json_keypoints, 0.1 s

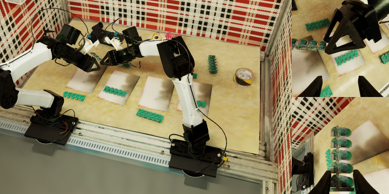R 294 168 129, -8 85 -52, 79 -26 -56, 36. L 215 193 174, 50 -42 -76, -50 -85 15, 58. Camera -705 -290 1068, 66 18 -73, 26 -97 0
{"right": {"points": [304.0, 65.4, 191.4, 272.4, 175.2, 145.1, 316.4, 160.5, 113.9]}, "left": {"points": [155.2, 243.2, 265.0, 196.0, 159.3, 180.0, 234.6, 225.7, 168.6]}}

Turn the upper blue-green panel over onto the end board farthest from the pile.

{"right": {"points": [299.8, 106.0, 179.1, 270.5, 200.8, 107.7, 311.2, 189.5, 90.6]}, "left": {"points": [147.1, 255.2, 266.5, 170.2, 187.8, 162.3, 218.7, 248.9, 162.8]}}
